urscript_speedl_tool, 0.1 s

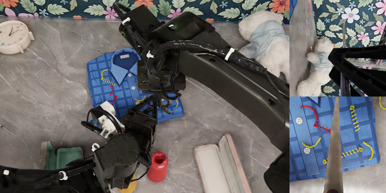R 38 536 360, -1 95 31, 100 1 1, 32. L 23 535 304, 39 11 91, 0 -99 12, 33. Camera 702, 1 85 52, 100 -1 0

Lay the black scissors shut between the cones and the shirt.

speedl(in_tool([0.000, 0.000, 0.000, 0.00, 0.00, 0.00]), a=5) # right
rq_move(255) # right
speedl(in_tool([0.005, -0.004, -0.014, 0.00, 0.00, 0.00]), a=5) # left
rq_move(162) # left
